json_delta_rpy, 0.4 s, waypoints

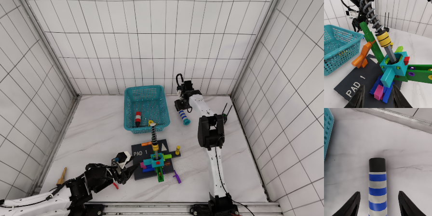R 588 -188 62, 45 15 -88, 32 -95 0, 57. L 181 63 148, 62 -74 -27, -76 -65 0, 38. Camera -123 -60 886, 65 0 -76, 0 -100 0

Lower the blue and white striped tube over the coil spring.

{"right": {"position": {"x": 9.2, "y": 5.2, "z": -31.7}, "rotation": {"roll": 0.2, "pitch": 0.8, "yaw": 0.0}, "grip": 0.62}, "left": {"position": {"x": 0.0, "y": 0.0, "z": 0.1}, "grip": 0.40}}
